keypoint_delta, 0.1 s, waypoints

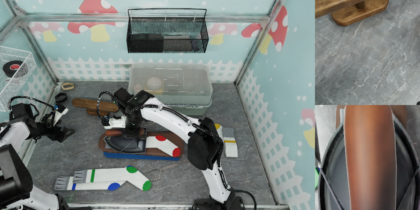R -115 721 396, -29 96 2, 0 -2 100, 27. L -410 756 445, 37 76 54, 83 -1 -56, 90. Camera 871, 1 79 61, 100 -2 0

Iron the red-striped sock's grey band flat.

R469528500517501507518506452 L500501499497499505503498499
